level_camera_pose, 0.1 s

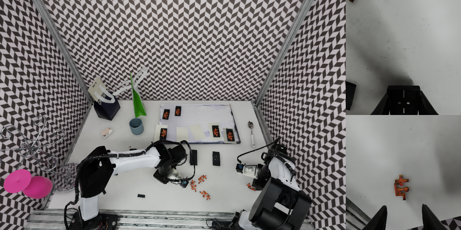R 376 828 271, 2 100 0, 44 -1 90, 46. L -46 848 311, 2 100 2, -55 3 -83, 38. Camera 881, -1 77 64, 100 2 0
R594707318502600500544499590046 L488712328502600502445503417038

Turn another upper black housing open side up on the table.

R593707317501600499544501590045 L486715326499600500445499416034
